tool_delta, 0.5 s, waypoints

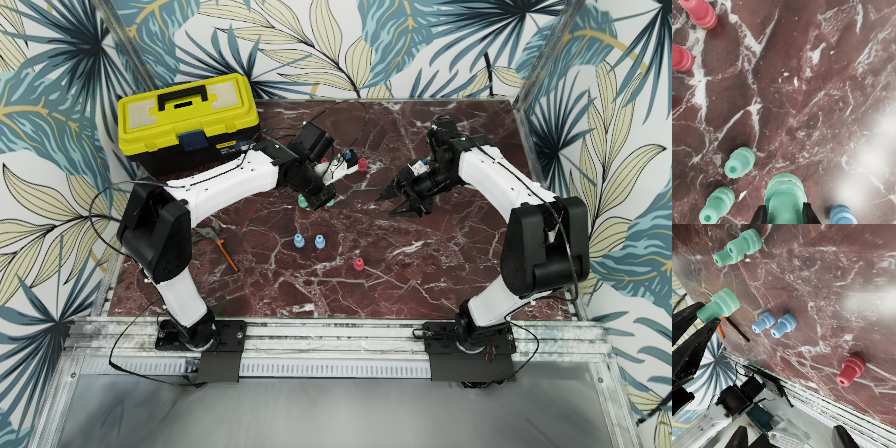R 102 728 423, -73 68 -6, 64 66 -39, 44. L -36 759 473, 34 91 25, 49 5 -87, 17. Camera 879, -2 89 46, 100 2 0

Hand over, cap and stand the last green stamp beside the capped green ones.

R495502505496502489494 L527483567491497514483
